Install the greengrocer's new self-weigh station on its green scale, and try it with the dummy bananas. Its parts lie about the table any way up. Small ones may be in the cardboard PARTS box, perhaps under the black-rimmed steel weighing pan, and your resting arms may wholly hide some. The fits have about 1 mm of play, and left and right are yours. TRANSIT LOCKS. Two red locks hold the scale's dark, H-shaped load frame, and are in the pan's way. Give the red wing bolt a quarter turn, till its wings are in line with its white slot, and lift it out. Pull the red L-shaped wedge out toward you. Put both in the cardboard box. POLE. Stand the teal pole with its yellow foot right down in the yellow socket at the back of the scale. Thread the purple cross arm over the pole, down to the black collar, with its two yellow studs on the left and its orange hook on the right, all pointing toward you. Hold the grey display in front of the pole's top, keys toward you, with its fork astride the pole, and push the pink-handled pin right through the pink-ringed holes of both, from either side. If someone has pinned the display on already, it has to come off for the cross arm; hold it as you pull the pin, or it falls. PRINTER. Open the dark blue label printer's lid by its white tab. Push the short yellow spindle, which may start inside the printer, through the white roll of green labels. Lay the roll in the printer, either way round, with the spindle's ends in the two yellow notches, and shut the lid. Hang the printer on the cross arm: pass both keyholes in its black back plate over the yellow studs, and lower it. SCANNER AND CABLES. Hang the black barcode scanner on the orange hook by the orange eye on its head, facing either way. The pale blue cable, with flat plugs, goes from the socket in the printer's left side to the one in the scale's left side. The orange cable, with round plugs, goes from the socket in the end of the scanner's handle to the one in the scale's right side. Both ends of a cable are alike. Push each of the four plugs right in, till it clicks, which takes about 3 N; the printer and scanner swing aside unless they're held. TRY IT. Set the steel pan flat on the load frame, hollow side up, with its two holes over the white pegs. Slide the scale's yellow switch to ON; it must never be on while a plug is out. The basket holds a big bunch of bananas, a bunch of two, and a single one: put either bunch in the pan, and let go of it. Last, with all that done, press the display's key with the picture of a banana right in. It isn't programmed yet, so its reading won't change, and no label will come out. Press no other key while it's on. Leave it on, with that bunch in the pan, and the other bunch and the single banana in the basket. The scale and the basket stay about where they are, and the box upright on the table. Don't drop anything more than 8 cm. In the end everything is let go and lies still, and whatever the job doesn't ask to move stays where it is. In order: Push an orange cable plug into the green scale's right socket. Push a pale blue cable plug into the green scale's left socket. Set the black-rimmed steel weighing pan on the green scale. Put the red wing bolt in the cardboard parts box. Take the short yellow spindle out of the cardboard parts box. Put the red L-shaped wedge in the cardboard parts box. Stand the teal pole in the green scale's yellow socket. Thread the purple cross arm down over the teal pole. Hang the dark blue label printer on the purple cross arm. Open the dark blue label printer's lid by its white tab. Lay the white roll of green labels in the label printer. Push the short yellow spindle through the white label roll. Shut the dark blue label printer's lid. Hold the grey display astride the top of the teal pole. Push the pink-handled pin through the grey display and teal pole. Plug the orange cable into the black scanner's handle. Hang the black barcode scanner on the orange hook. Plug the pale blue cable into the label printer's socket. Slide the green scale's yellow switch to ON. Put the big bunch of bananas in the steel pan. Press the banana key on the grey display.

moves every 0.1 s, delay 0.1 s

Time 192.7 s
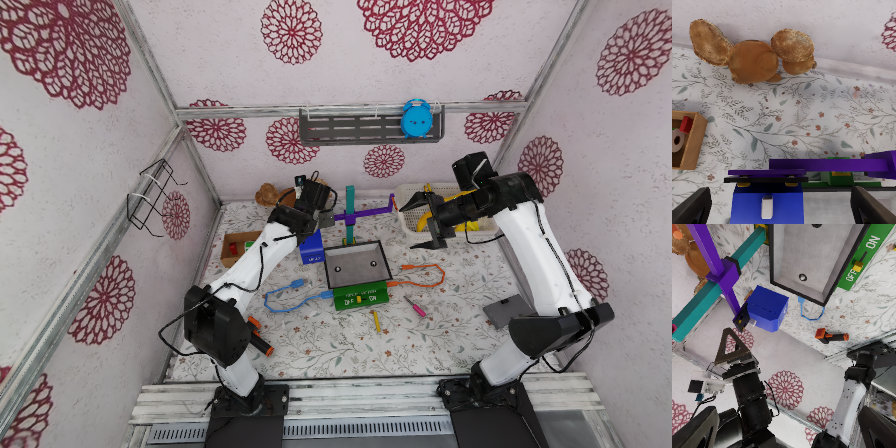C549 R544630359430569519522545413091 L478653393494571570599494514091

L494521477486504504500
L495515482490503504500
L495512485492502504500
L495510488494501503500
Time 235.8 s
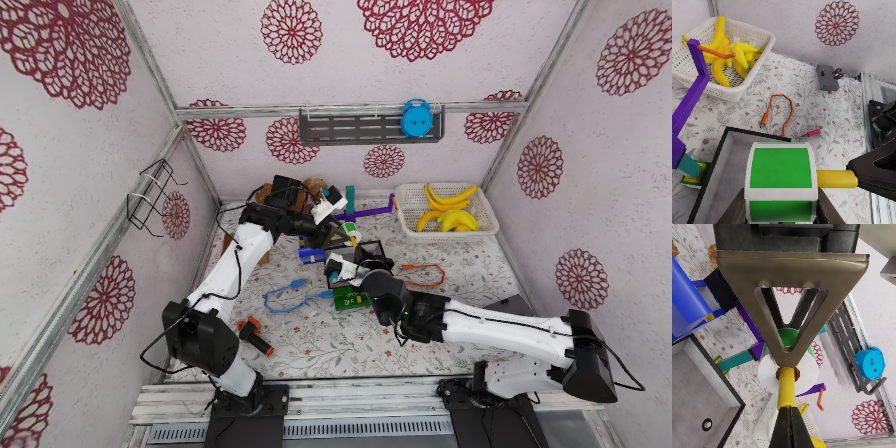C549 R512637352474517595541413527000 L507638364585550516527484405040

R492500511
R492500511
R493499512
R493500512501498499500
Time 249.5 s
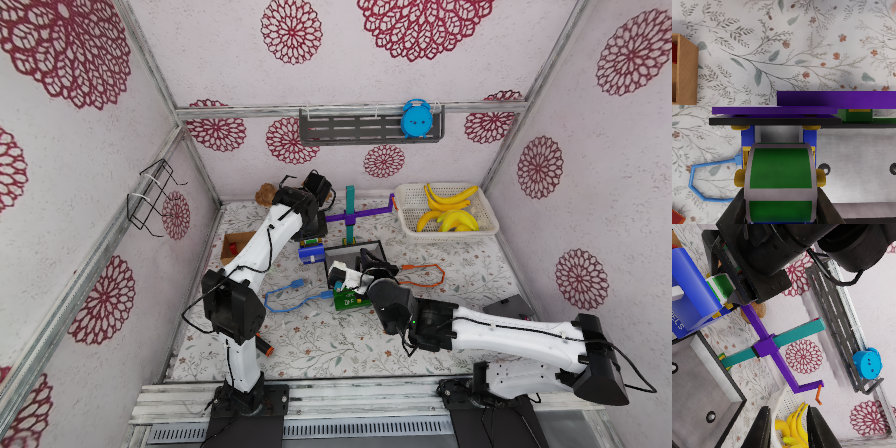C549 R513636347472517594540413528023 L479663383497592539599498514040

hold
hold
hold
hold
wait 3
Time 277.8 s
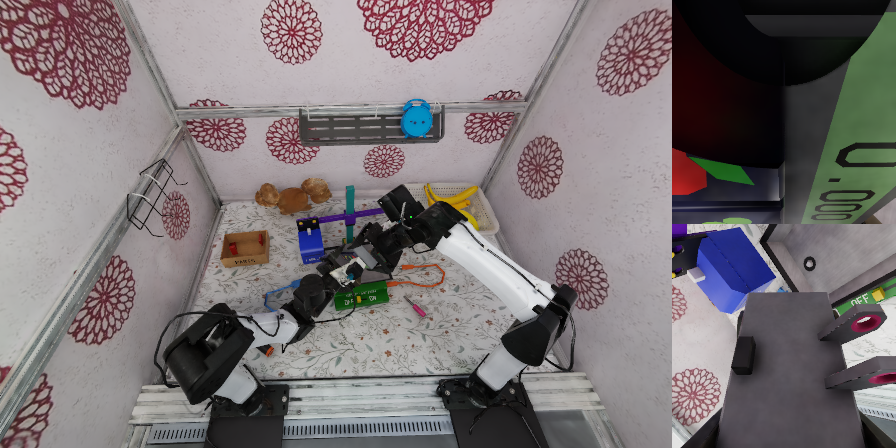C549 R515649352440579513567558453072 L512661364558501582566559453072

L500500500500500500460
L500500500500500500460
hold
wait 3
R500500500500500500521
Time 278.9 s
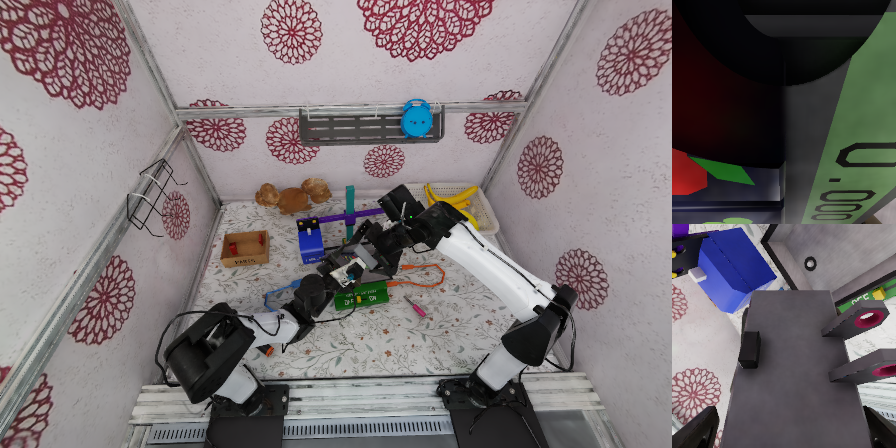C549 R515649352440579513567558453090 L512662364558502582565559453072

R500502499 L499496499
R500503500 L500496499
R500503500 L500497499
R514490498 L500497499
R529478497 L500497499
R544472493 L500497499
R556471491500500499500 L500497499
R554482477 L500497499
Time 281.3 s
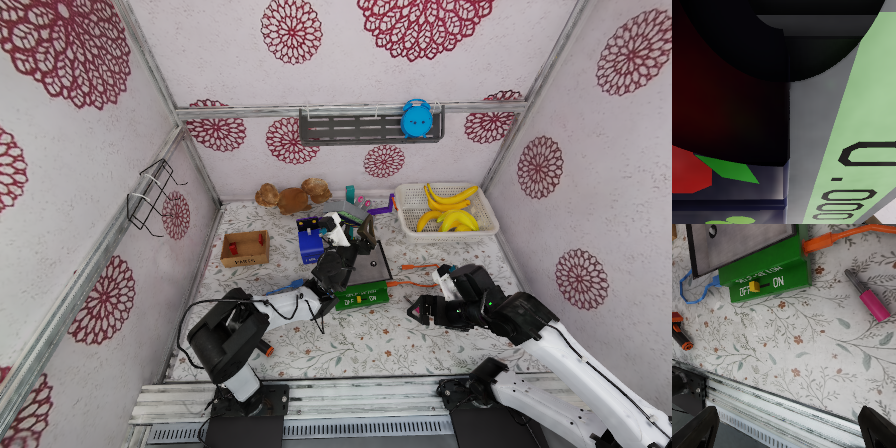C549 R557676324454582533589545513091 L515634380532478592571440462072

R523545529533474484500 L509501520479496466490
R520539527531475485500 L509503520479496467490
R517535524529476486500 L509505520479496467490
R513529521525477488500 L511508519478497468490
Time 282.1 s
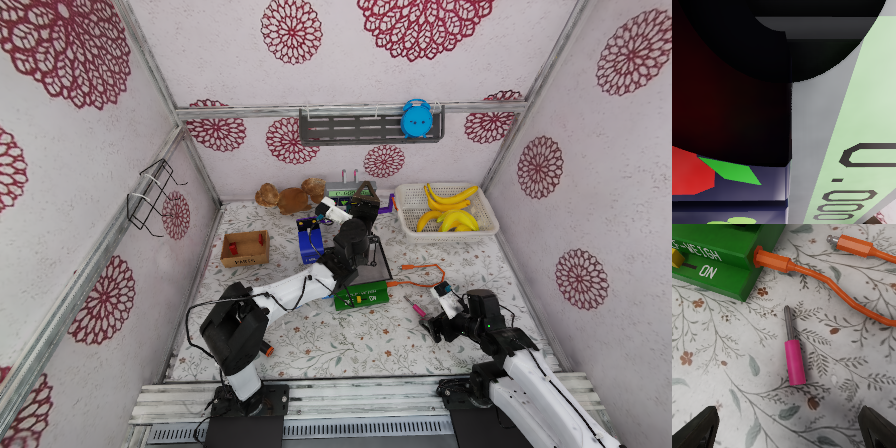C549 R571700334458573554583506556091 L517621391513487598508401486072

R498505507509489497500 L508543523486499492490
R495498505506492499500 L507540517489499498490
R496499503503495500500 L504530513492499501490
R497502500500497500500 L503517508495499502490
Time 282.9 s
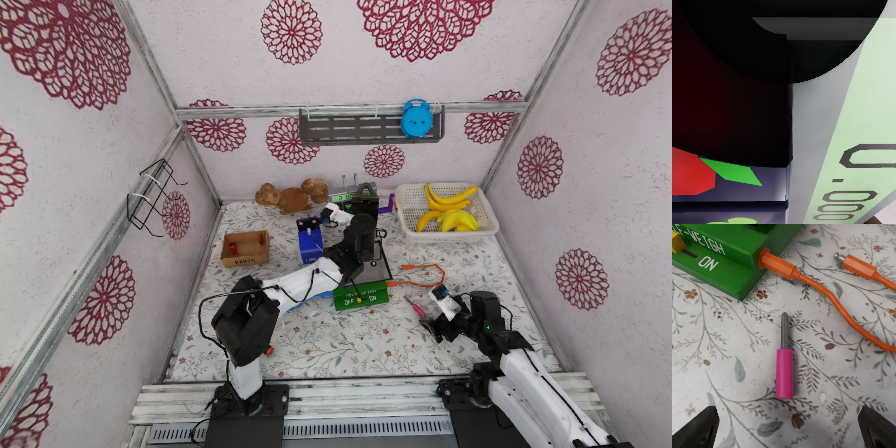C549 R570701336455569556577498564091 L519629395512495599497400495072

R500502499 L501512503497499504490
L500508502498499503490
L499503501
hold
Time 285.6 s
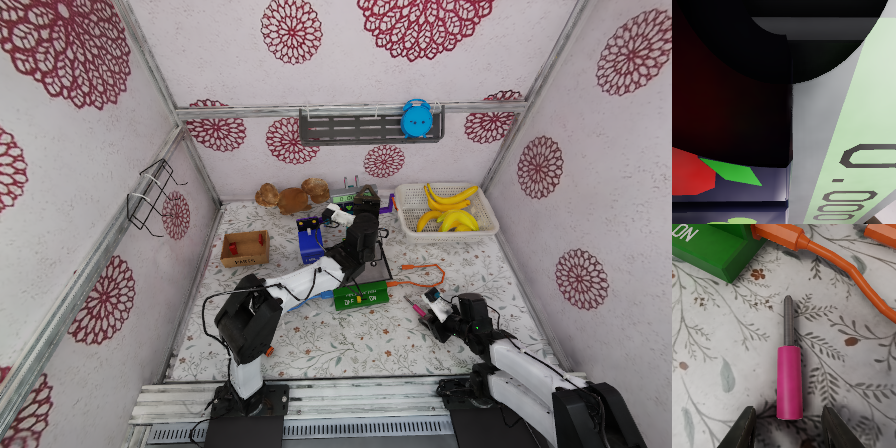C549 R568711338455571554578501563042 L520632396512498599500400498072

R497502507
R498498507503500500500
R500500503
hold
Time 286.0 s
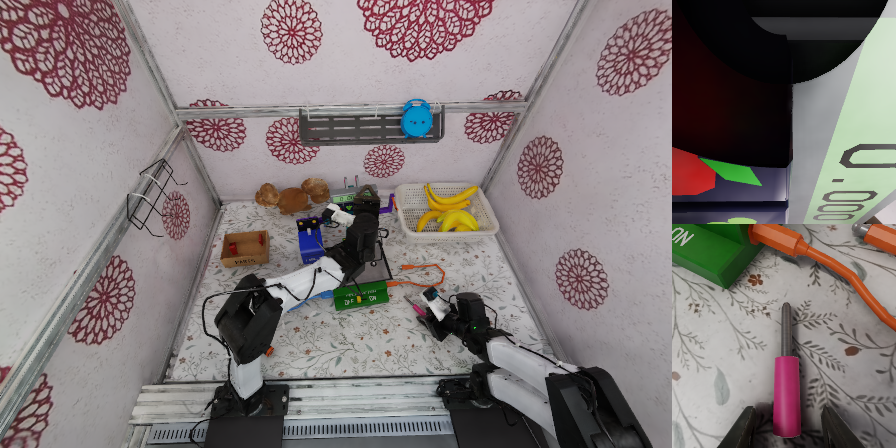C549 R567712339455571555577500563042 L520632396512498599500400498072

hold
R500500500501500500460
R500500500501500500460
R500500500500500500480
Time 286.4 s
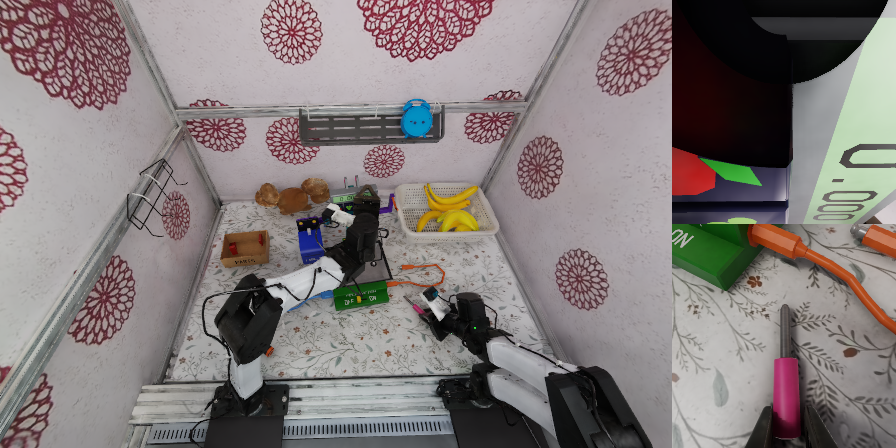C549 R567712340455570555577500563016 L520632396512498599500400498072

R500500499500500500485
R500500499500500500485
R500500499500500500485
R500486501
R500472503
R499455512501496499490
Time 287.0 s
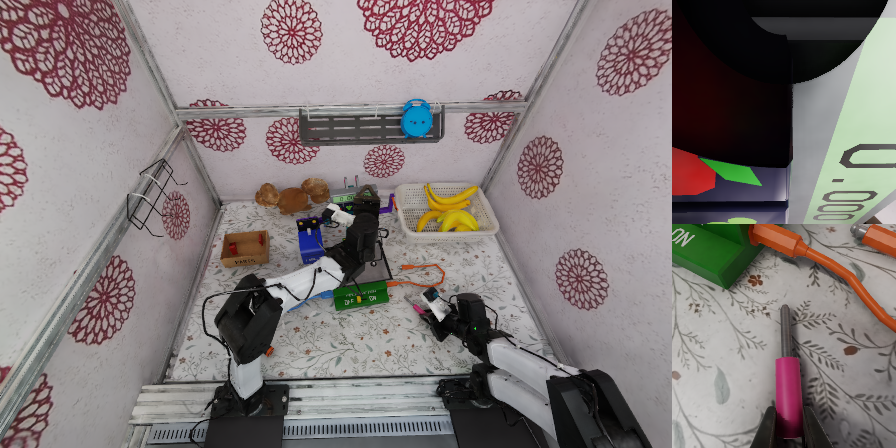C549 R567711339455570555577500563016 L520632396512498599500400498072

R499445520502494498490
R498445525501489496490
R498446525502486495490
R498446526502483494490
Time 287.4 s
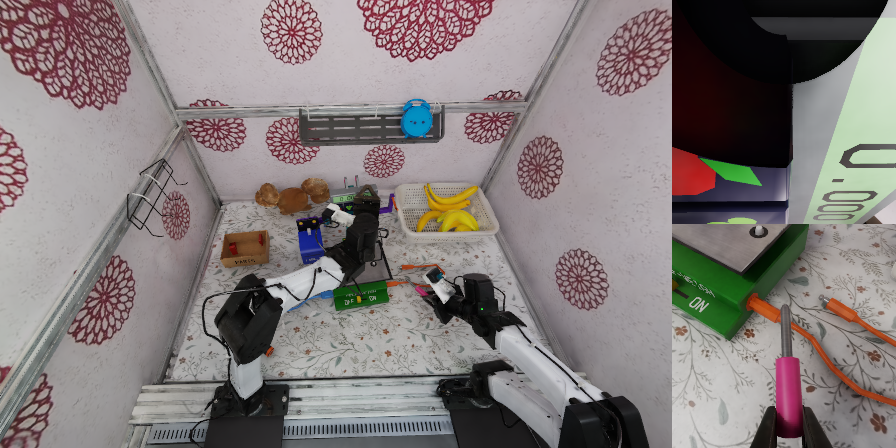C549 R567691349454568557574494567016 L520632396512498599500400498072

R498445527504481494490
R499441528507480495490
R500440528507480496490
R502441526507480496490
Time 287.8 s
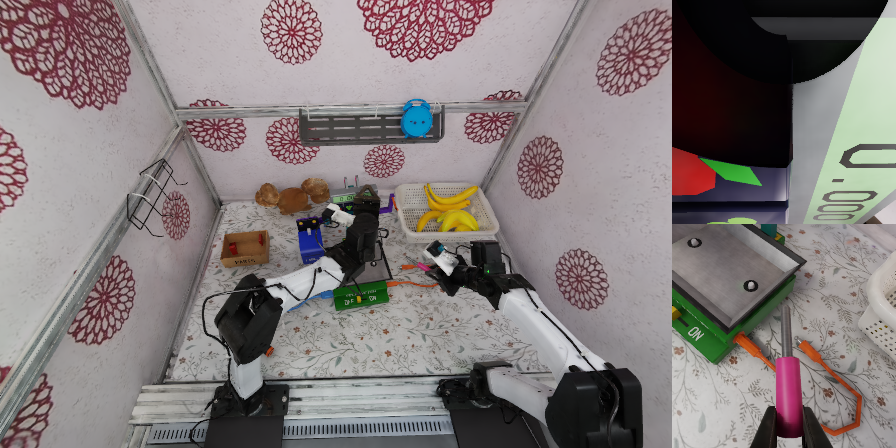C549 R568673362451568555564485576016 L520632396512498599500400498072

R502441525508479496490
R504441523509478496490
R506442522510478496490
R503446523511477496490
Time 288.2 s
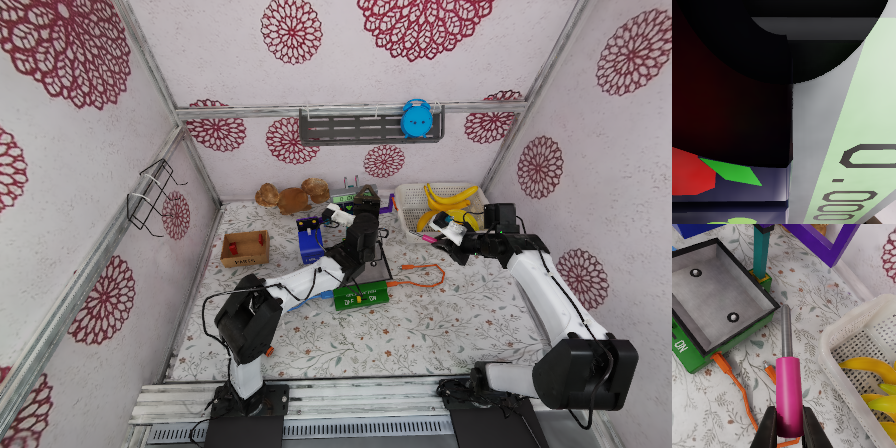C549 R571653374446565554549473583016 L520632396512498599500400498072

R498450524512476496490
R486460528514474496490
R478467532515473496490
R465476536517472495490
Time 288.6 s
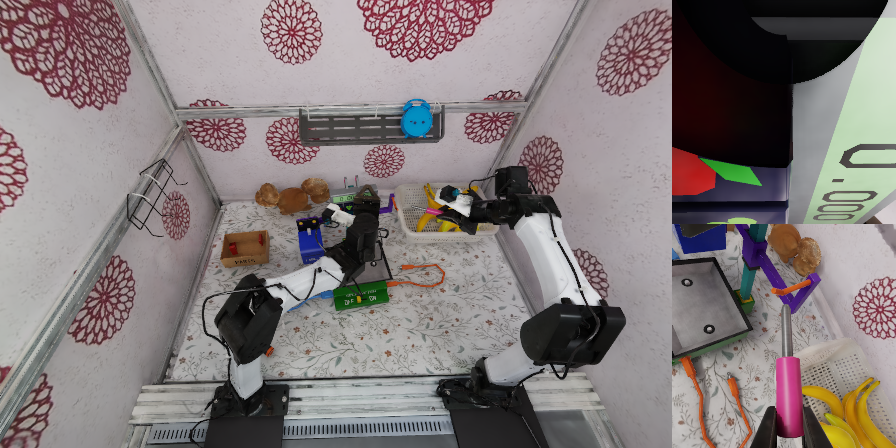C549 R571639384440561552533459585016 L520632396512498599500400498072

R455481540519471495490
R447486538521471495490
R446489537522473496490
R448491529520477497490
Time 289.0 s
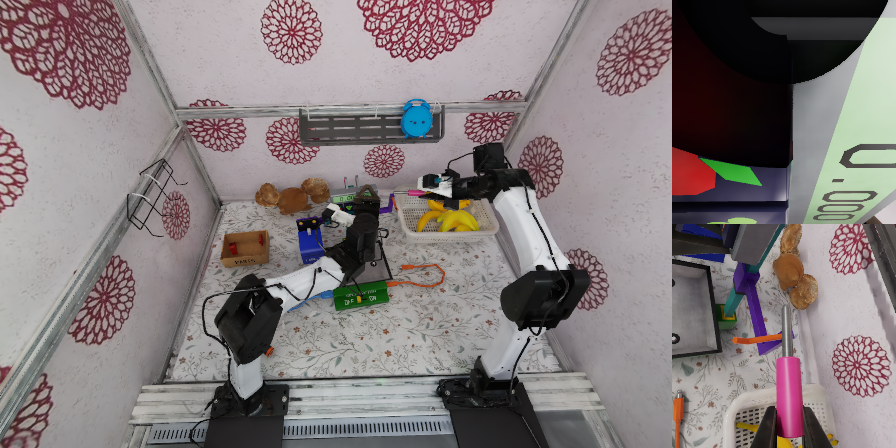C549 R558635398432557546507443582016 L520632396512498599500400498072

R450490524519479498490
R454490514515485499490
R459490506511489500490
R474493502507494501490
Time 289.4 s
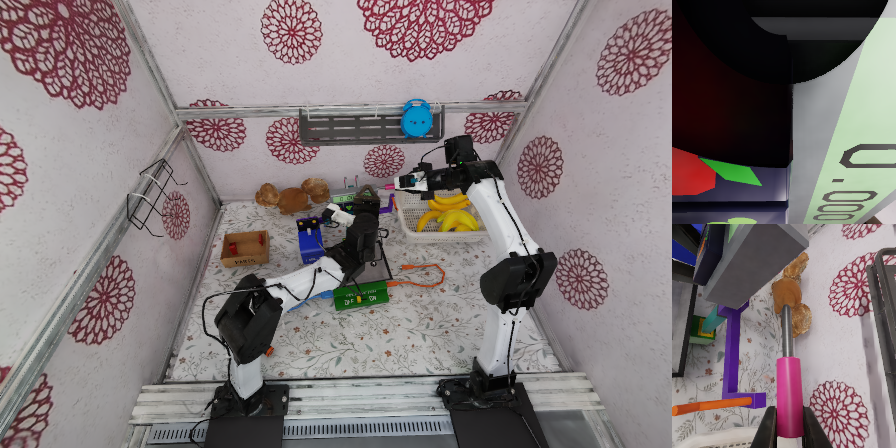C549 R540634404425553540490431572016 L520632396512498599500400498072

R487493504505497501490
R497495506504499501490
R501497506
R501497506
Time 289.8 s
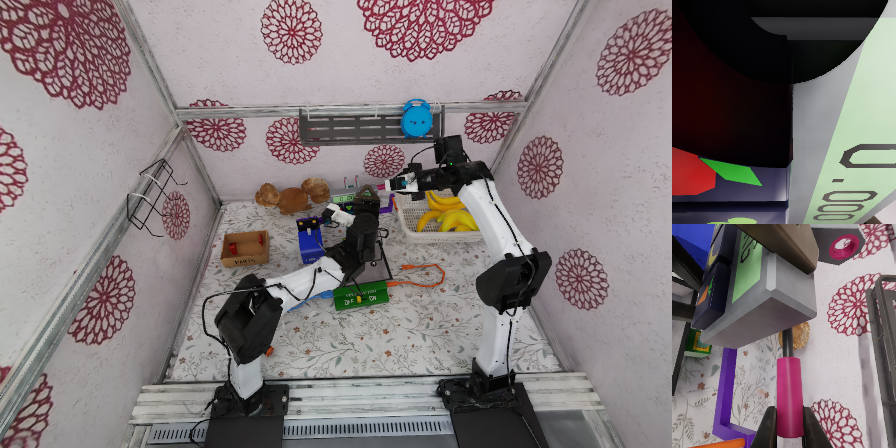C549 R536633403423551539487429569016 L520632396512498599500400498072

R501498505
R501498505
R501498504
R501499502
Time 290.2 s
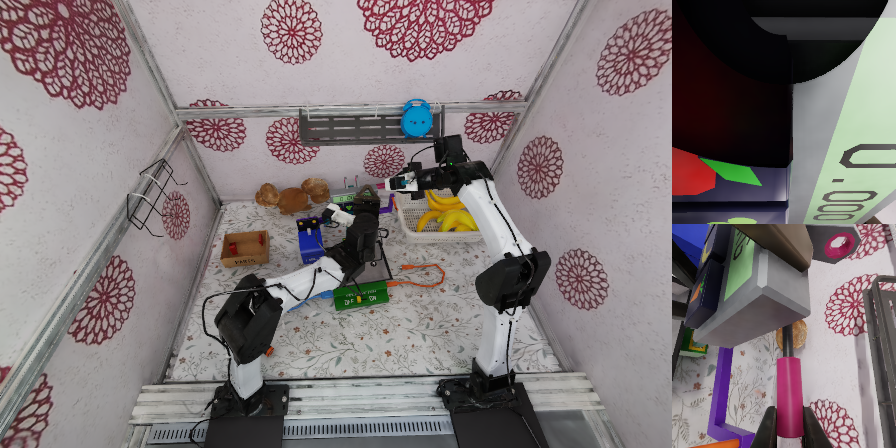C549 R536633405423551540488428568016 L520632396512498599500400498072

hold
hold
hold
hold
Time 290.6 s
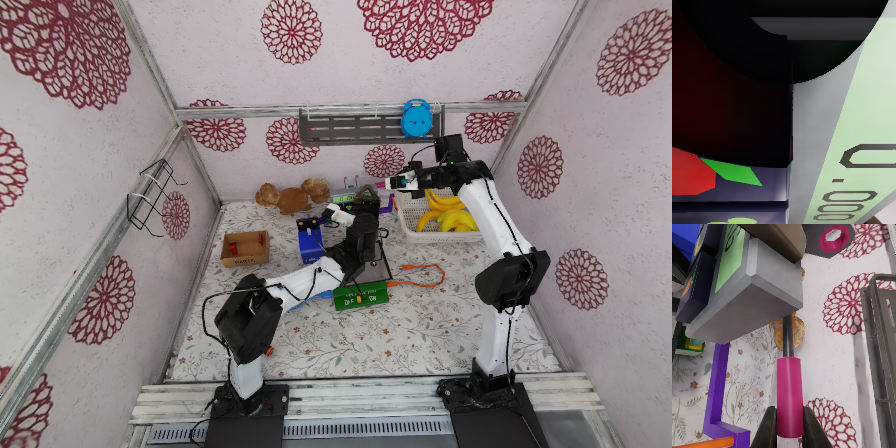C549 R536632405423550540488427568015 L520632396512498599500400498072

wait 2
L500504502
L499507503500500501490
L499507503
L498508504
L497509504500499502490
L496510505
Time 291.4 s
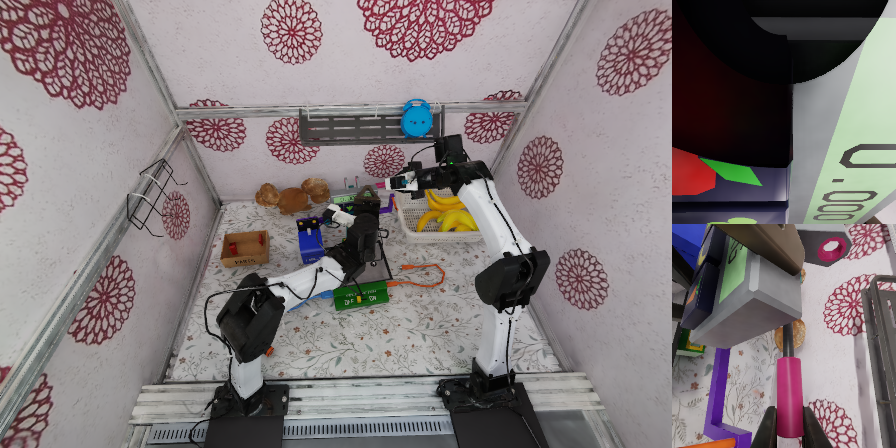C549 R536633405423550540488428568015 L520633397512498599500400498072

L496512505500498503490
L496513504500499503490
L497512503
R500498500 L497510502
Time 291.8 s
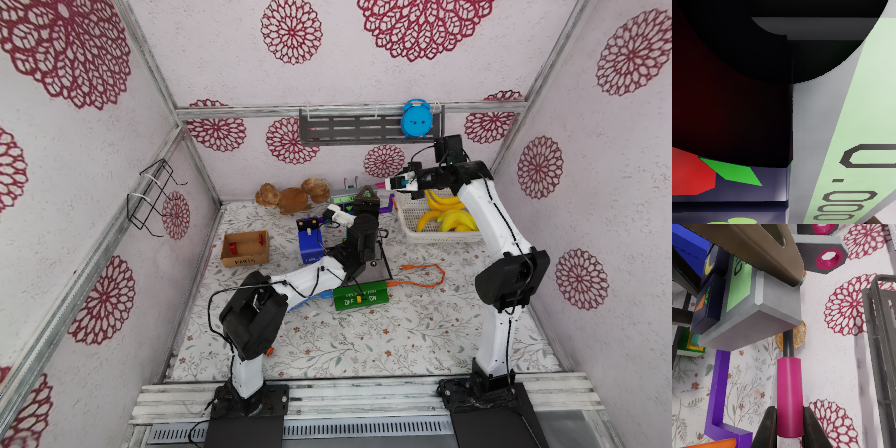C549 R536633405423550540488428568015 L520634398511497599501400497072

L497510501
R500498500 L497511501499499503490
R500498500 L497511500499499503490
R500498500 L497511500499499503490
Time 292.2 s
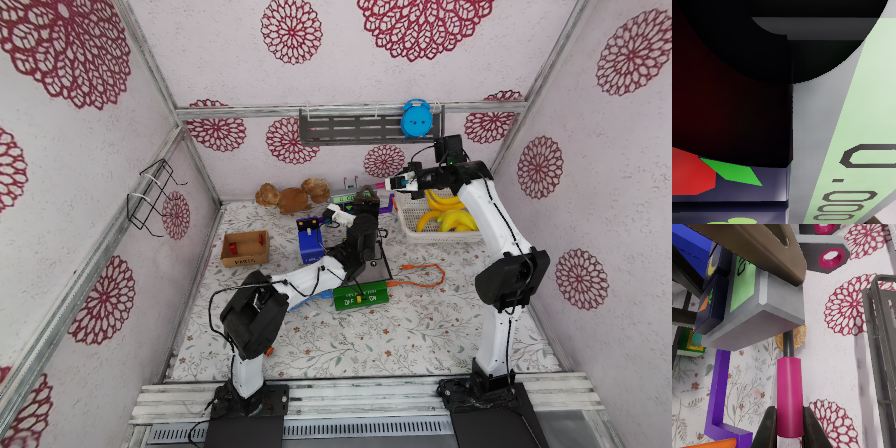C549 R536633405423550540488428568015 L520634398511496599501400496072

L497510500
R500498500 L498506500
L499503501
hold
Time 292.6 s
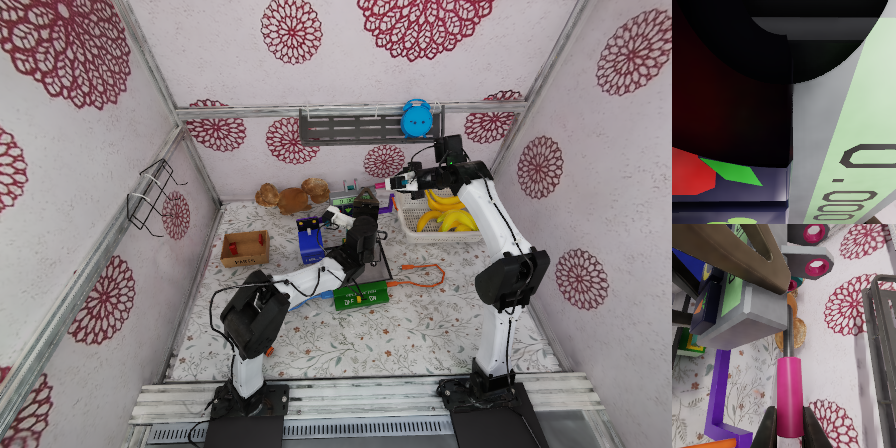C549 R536633405423550540488428568015 L519637398511498599503400497072

hold
hold
hold
hold
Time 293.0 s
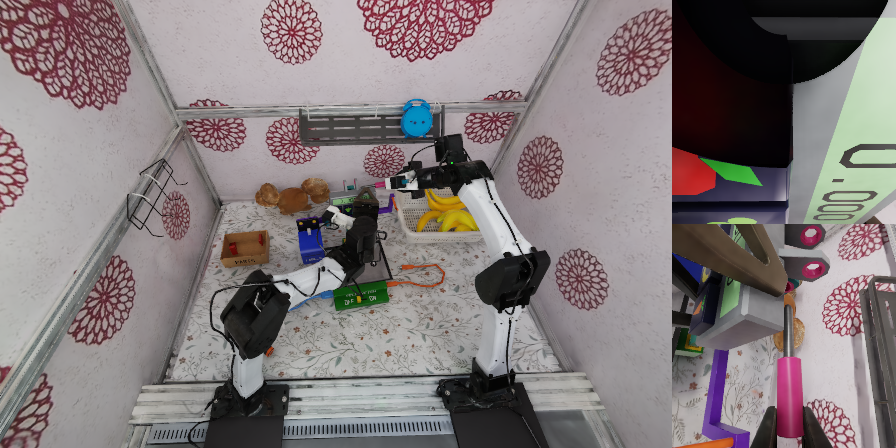C549 R536632405423550540488427567015 L519637398511497599503400497072

hold
L500503500
L500506500499501500490
L500509501
L500510501
L501510501
L501512501
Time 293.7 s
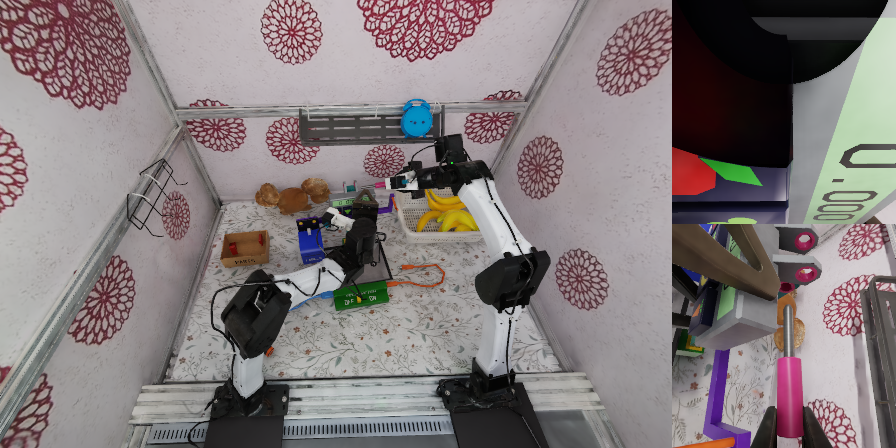C549 R536632405423550540488427568015 L519639398511497599503400497072

L500515502
L500514501
R498502500 L500512502
R495503499499501500490 L500506503
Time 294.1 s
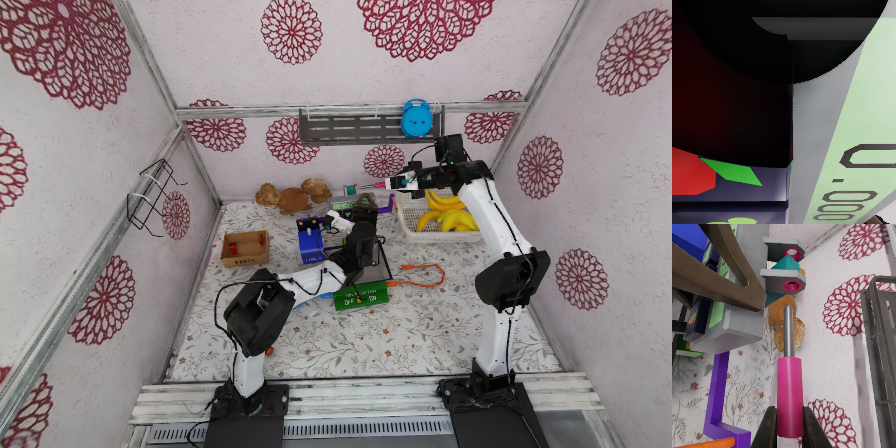C549 R536632405423550540488427568015 L519644399511499599504400499072

R493503499 L500503503
R494503500 L499502502
R496503501
R496504500
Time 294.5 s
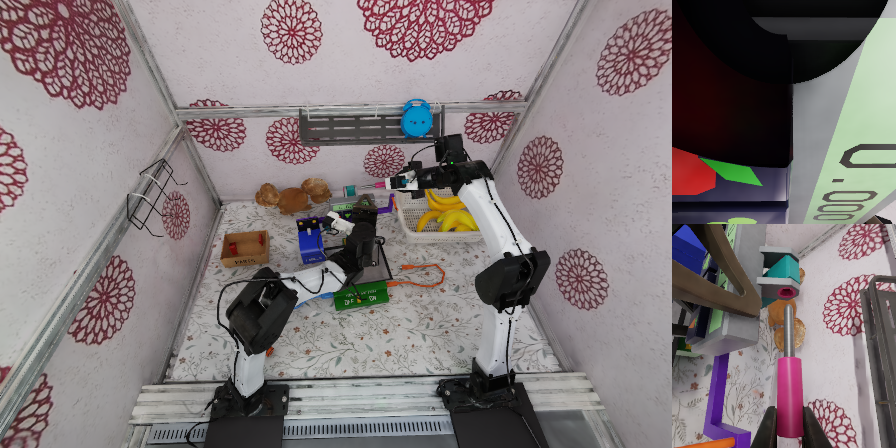C549 R536632405423550540488428568015 L519645399511499599504400498072

R496503501
R496504500
R497501500
hold
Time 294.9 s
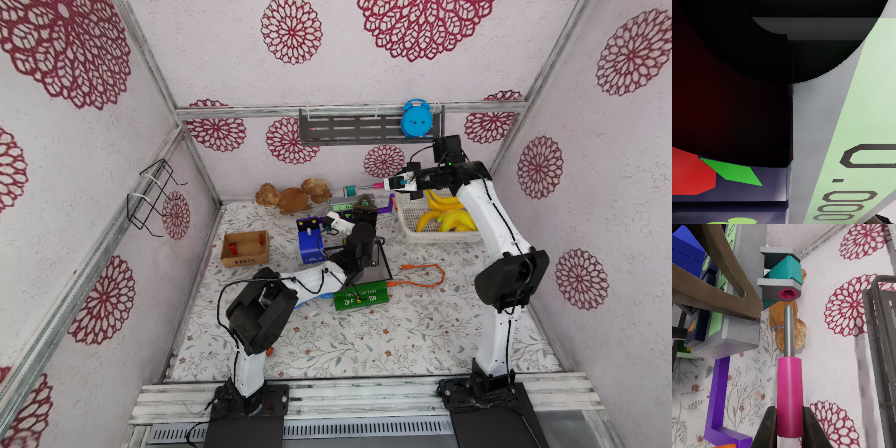C549 R535634405423551539488429569015 L519645399511499599504400498072

R501497500
R501496500
R501497499
R501496498
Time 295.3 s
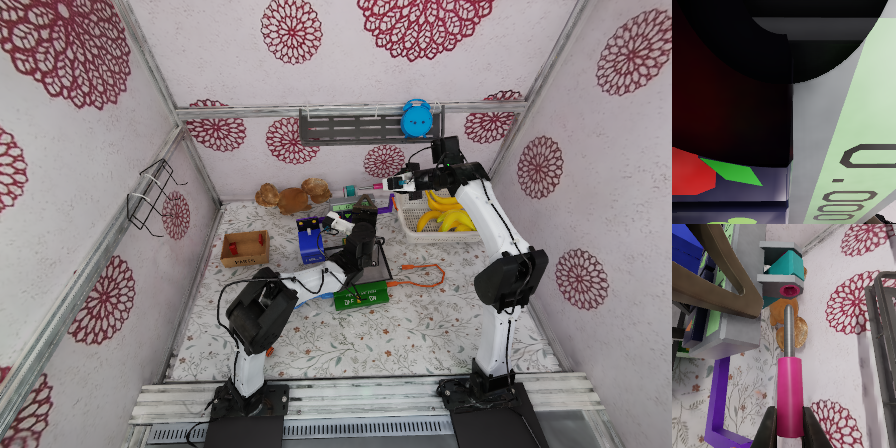C549 R535634406424551540489429569015 L519645399511498599503400498072

R501496498
R501496498
R501497498
R500498499
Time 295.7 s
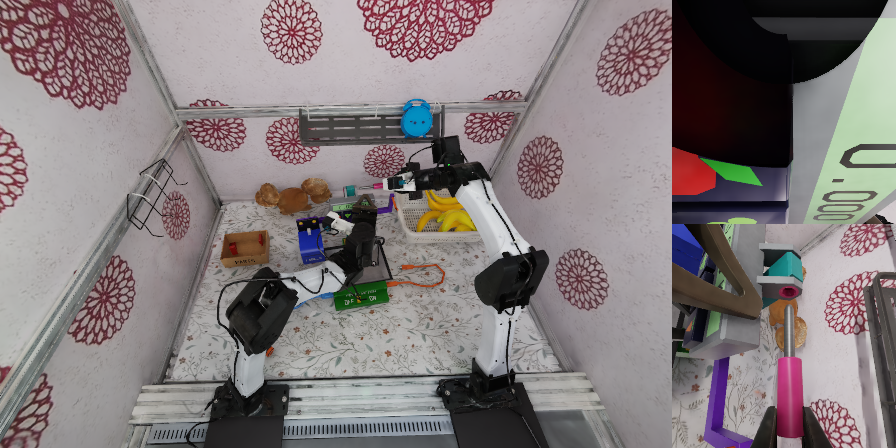C549 R535633405424550540489428569015 L519645399511498599503400498072

hold
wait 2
R498501500500501499490 L500500500
R496500499 L500501500
R496500499
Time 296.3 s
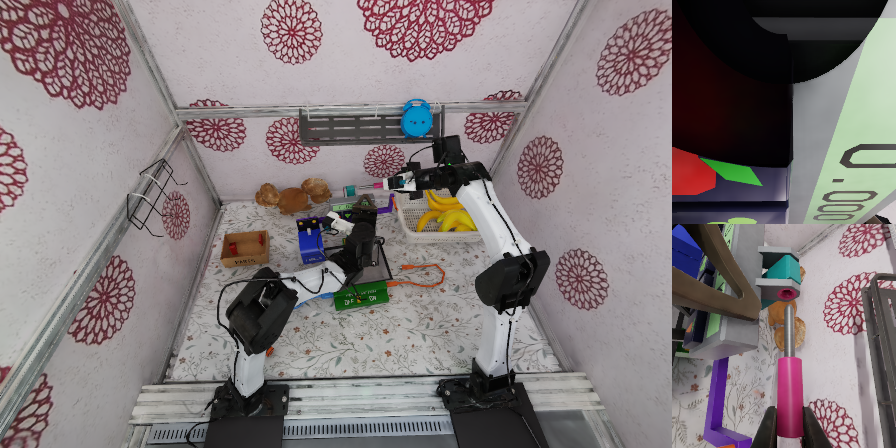C549 R535633405424551541489428568015 L519645399511498599503400498072

R496500499
hold
hold
hold
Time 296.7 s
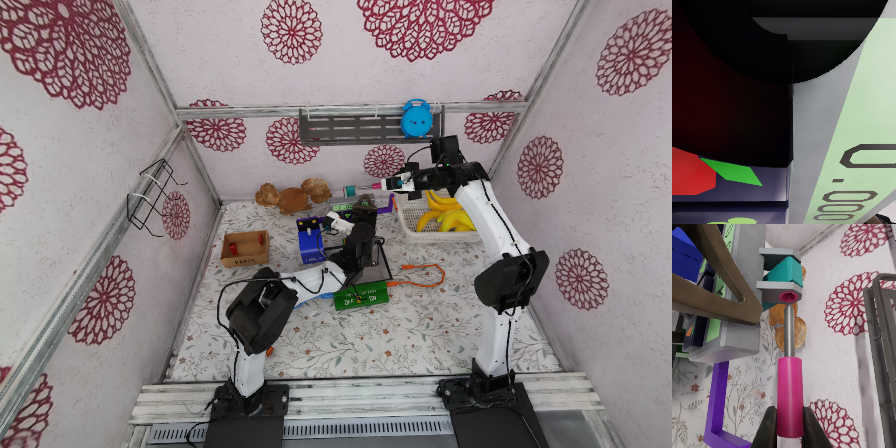C549 R534633405424551541489428569015 L519645399511498599503400498072

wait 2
R499499499501499501490
R499498499502499502490
R498498499
R497497500
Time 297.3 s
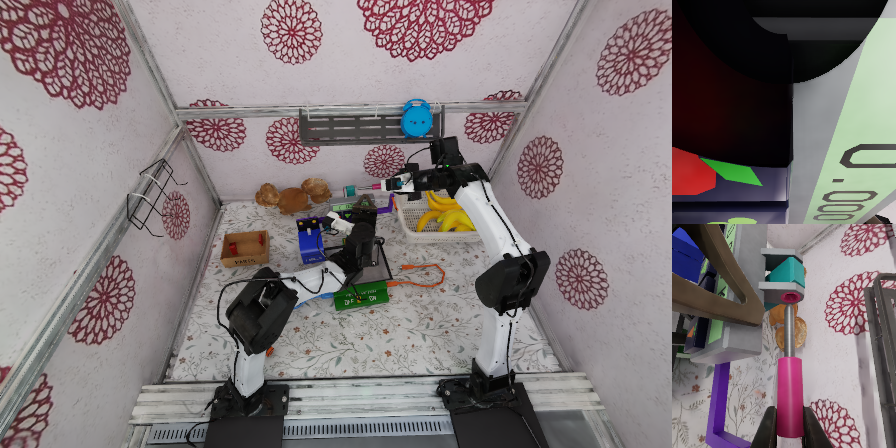C549 R534634405424551541489428568016 L519645399511498599503400498072

R495497500
R494499499
R493500498
R493500498
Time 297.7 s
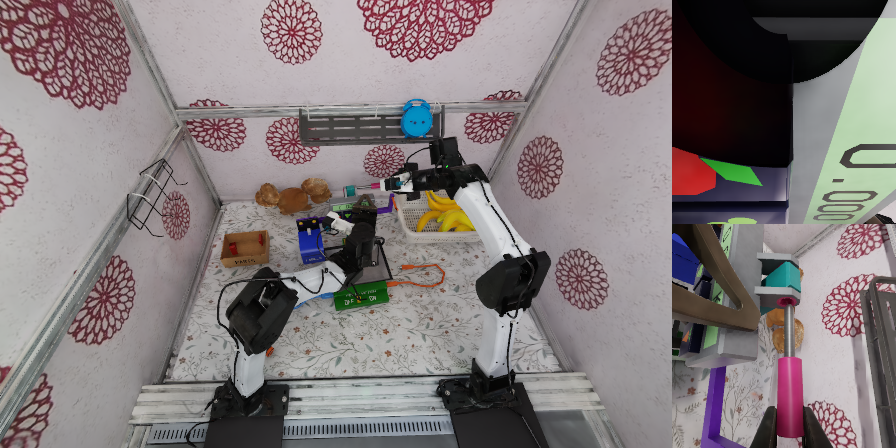C549 R533633405424549542489427567016 L519645399511498599503400498072

R494500499
R494500499
R496500500
R498500501
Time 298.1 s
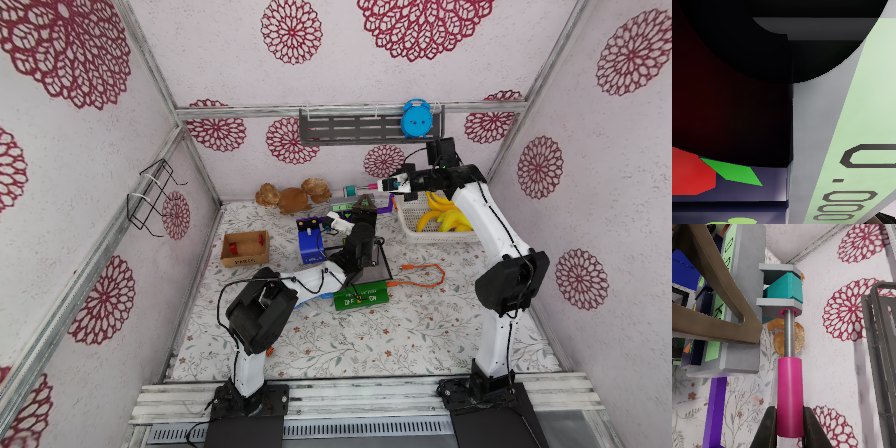C549 R531633404423549541489427567016 L519645399511498599503400498072

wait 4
R498500501 L502501500499500499490
R495500501500500499490 L503501500
R493500501 L503501500
R492500501500500498490 L503501500
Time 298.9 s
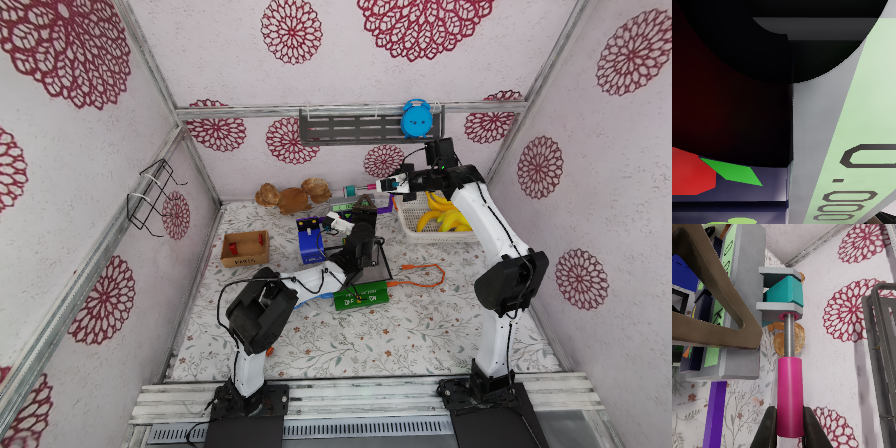C549 R530633404424550541489427567016 L519645399511498599502400498072

R494500501 L502500500
R496500502 L502500499
R496501502 L502500499
R496501502 L502500500
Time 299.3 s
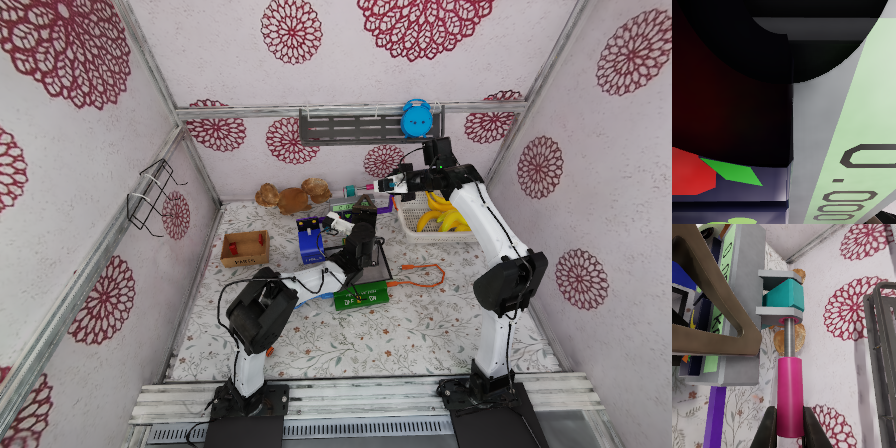C549 R530633404425551542488427567016 L519645399512498599502400498072

R496501502 L502500500
R496501502 L502500500
R496501502 L502500500
R496501502
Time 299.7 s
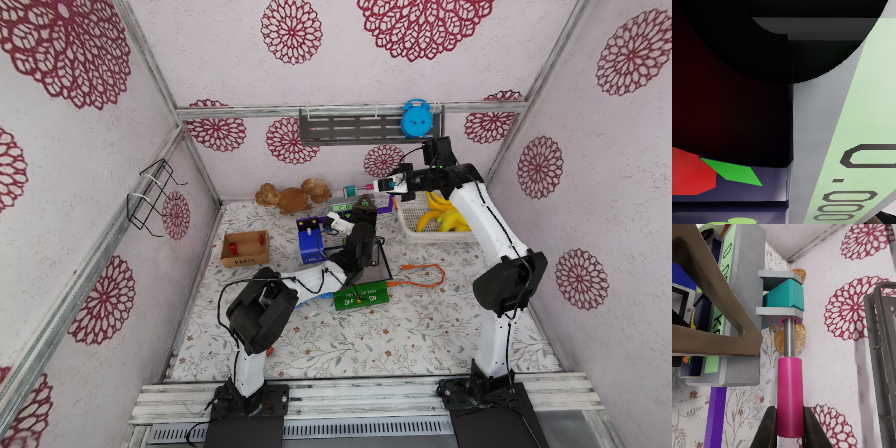C549 R529633404425552542488427568016 L519645400511499599501400498072

R496501502
R497501501
R498501501
hold
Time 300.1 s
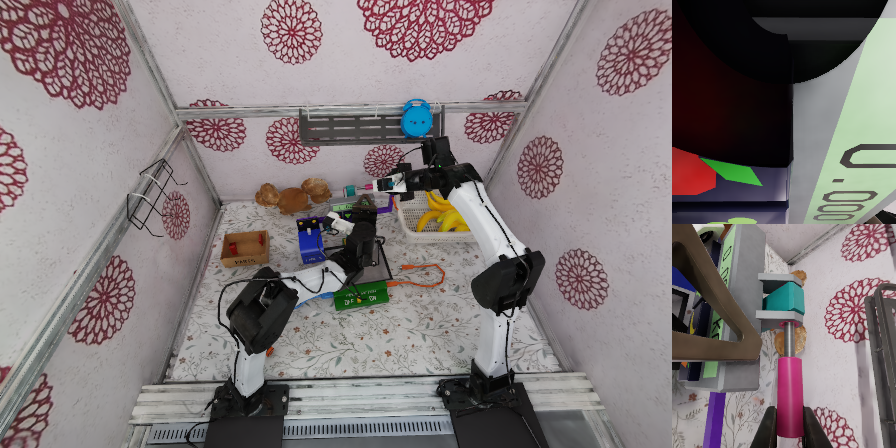C549 R529633404425551541488428568016 L519645400511499599502400499072

hold
R495500500
R491500500
R488501500
R489500500
R492500500
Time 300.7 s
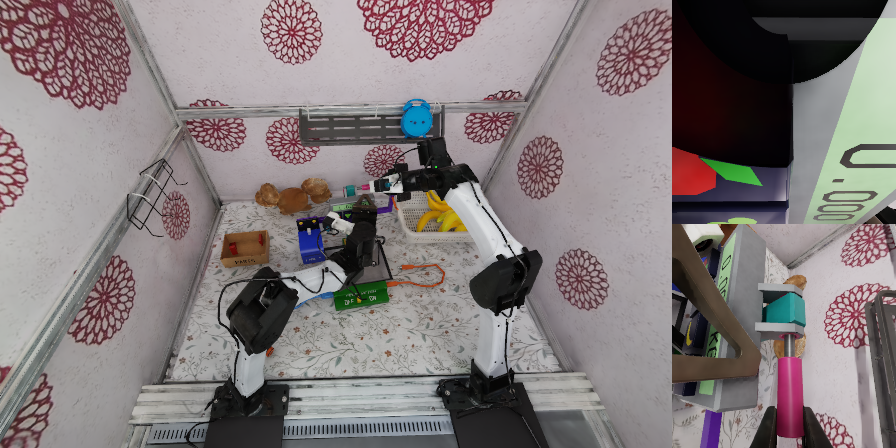C549 R525633404424550540487427567016 L519645400511499599502400499072

R493500500
R492500500
R492500500
R493500500
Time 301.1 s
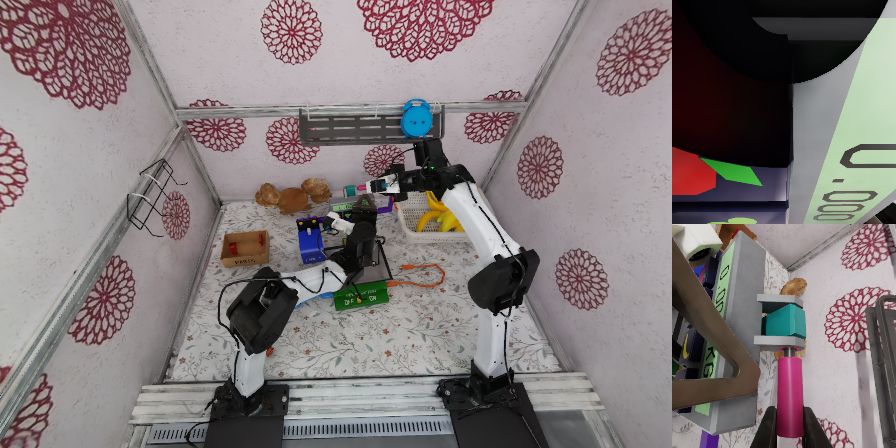C549 R524633404423550540487427567016 L519645400511499599502400499072

R493500500
R494500500
R493500500
R493500500
R494500500
R494500501
R494500501
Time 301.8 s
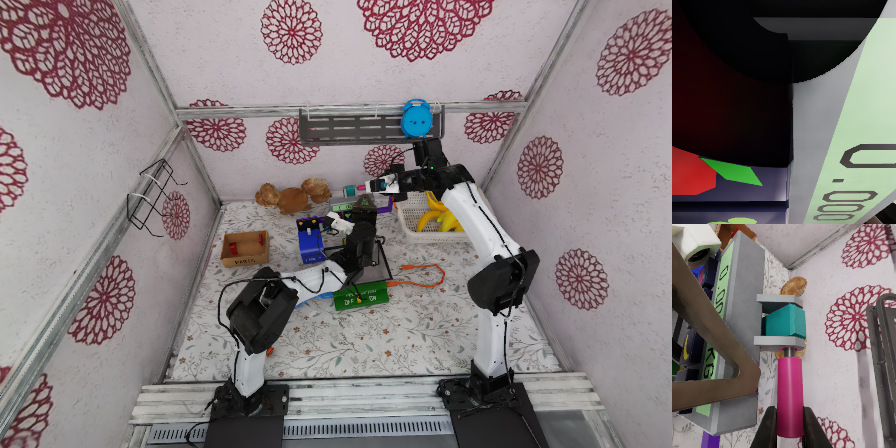C549 R524633404424551541488427568016 L519645400511499599501400499072

R494500501
R494500501
R494500501
R494500501
R494500501
R497500501 L500500499500500500521
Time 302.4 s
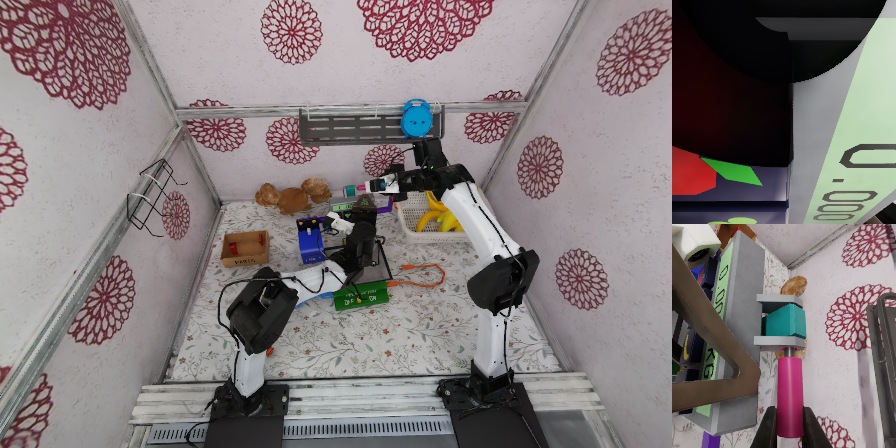C549 R524633404424551541488428568015 L519645400511499599501400499072

R499500501500500500490 L500500499500500500521
R499501501 L500500500499500500518
R504500502
R504500501
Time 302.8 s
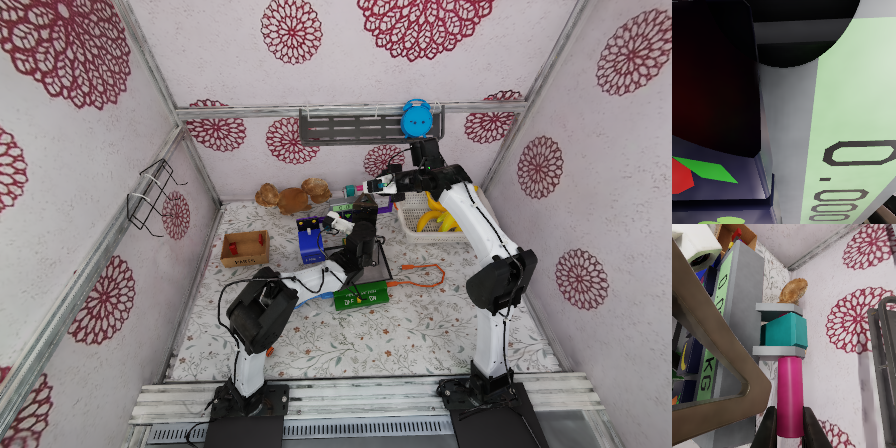C549 R522633403424551540487428568015 L519645400511499599503400499091

R502499500
R499499499500500499490
R496498498
R496498498
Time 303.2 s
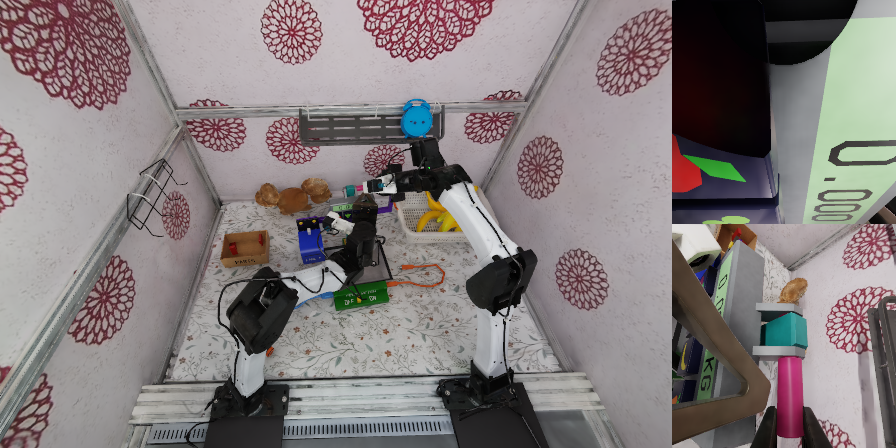C549 R522633403424551540487428568015 L519645400511500599502400499091

R497498498
R497498498
R497498498
R497499498
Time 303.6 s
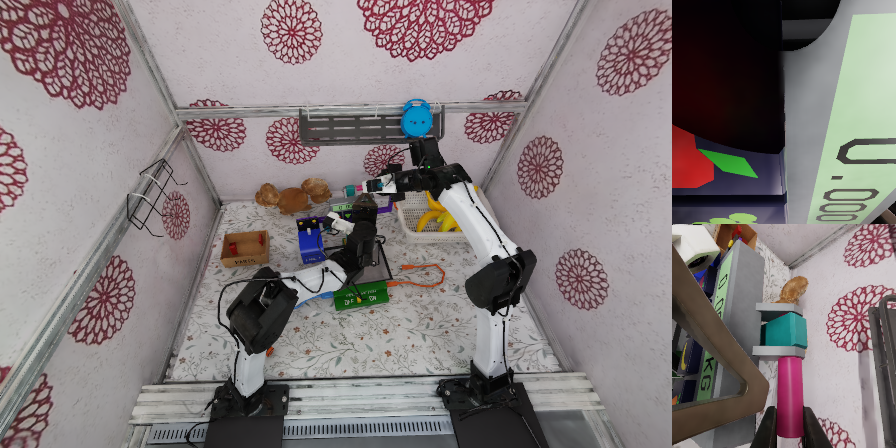C549 R522633403425552541487428568016 L519645400511500599501400500091

R497498498
R497499498 L499498499
R497499498
R497499499
R497498499
R497499499
R497499499
R497499499
R497499499
R498499499
R498499499
R498499499
R498499499
R499500500500499500514 L498499485
R500500501500500500508 L496500470
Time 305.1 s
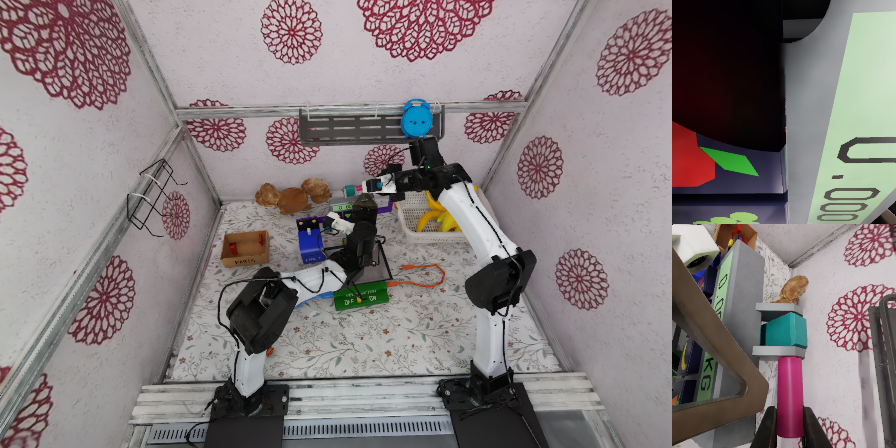C549 R522633403425552541487428568016 L519645399511500599501400500091

R502500500500500500506 L490504458498501501500
R514506503497503499500 L486507455496500501500
R530506505496506497500 L475515458490500503500
R540505503494508496500 L468525461485501506500
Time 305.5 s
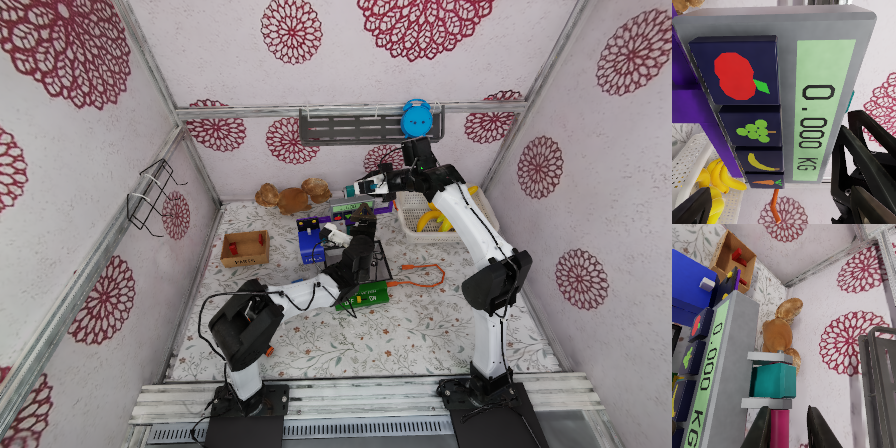C549 R514629400420547537485424564023 L516645385514503599502400502091

R553505496492509495500 L460538462479502510500
R563503489491509494500 L457548462474504512500
R572509477488509493500 L455557461471506514500
R576514469485509492500 L455563460468507516500
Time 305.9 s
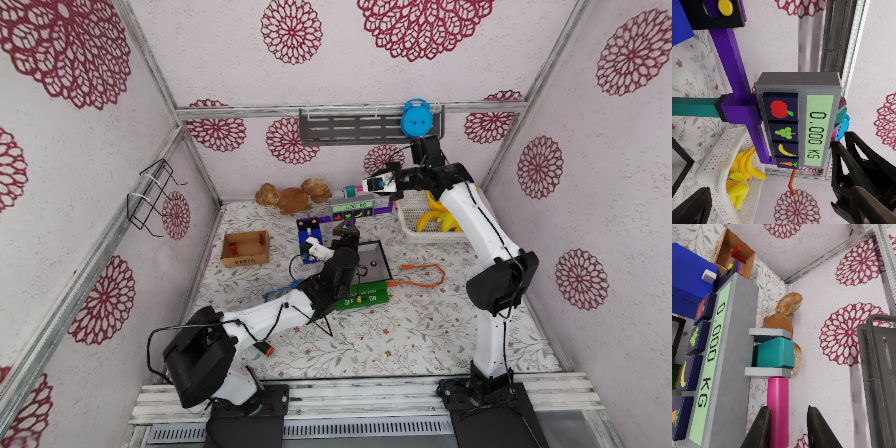C549 R524628400421548538488426566023 L503649372517520597508402519091

R578527463481509491500 L452566460467507517500
R578537460478510491500 L452567458466507517500
R579546457475510491500 L451568455465507517500
R578547455474509491500 L450568453465507517500
